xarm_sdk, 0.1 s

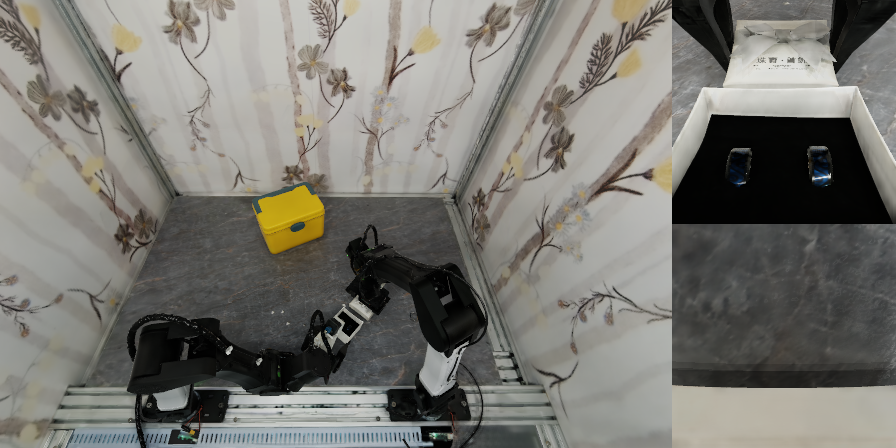R 268 -164 22, -3 1 -100, -65 -76 1, 72. L 160 -75 43, 68 -57 -47, -65 -76 -1, 68. Camera -130 -58 888, 64 -1 -77, -1 -100 1
right.set_servo_cartesian([268.2, -164.1, 22.4, 179.6, 1.5, -40.3])
right.set_gripper_position(649)
left.set_servo_cartesian([160.0, -74.6, 42.5, -178.5, -62.3, -41.5])
left.set_gripper_position(611)

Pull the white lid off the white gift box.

right.set_servo_cartesian([272.5, -167.8, 11.5, 180.1, 0.0, -39.8])
right.set_gripper_position(615)
left.set_servo_cartesian([159.9, -74.7, 42.5, -178.6, -62.2, -41.5])
left.set_gripper_position(573)
